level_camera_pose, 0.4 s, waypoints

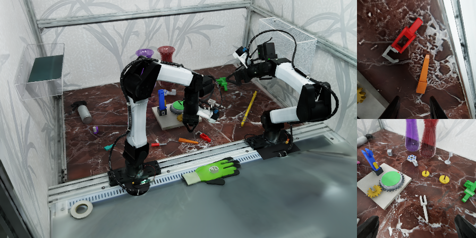R 249 639 1195, -72 46 51, 58 0 82, 93. L 52 784 995, 0 100 5, -10 5 -99, 37. Camera 861, 0 60 80, 100 0 0
R562660549428546551558500582093 L513696499500600505490505401037

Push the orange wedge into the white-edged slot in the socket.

R562660549428546551558500582094 L514700496500600500481500402038
